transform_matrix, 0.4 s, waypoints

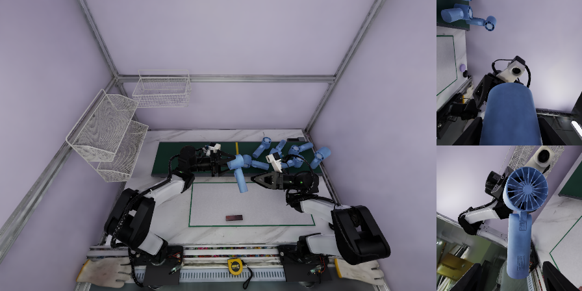R 227 -97 256, 6 99 8, 48 4 -88, 66. L 293 -3 277, 7 -100 0, 11 1 99, 52. Camera -118 64 894, 63 -1 -78, -1 -100 1
right matrix: 0.874 0.482 0.060 0.227 -0.091 0.042 0.995 -0.097 0.477 -0.875 0.081 0.256; gripper: 0.066
left matrix: 0.991 0.115 0.072 0.293 0.072 0.007 -0.997 -0.003 -0.115 0.993 -0.001 0.277; gripper: 0.052

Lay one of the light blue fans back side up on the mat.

right matrix: 0.903 0.429 0.032 0.224 -0.064 0.060 0.996 -0.088 0.426 -0.901 0.082 0.256; gripper: 0.065
left matrix: 0.997 0.077 -0.002 0.282 -0.005 0.044 -0.999 0.003 -0.077 0.996 0.044 0.290; gripper: 0.039
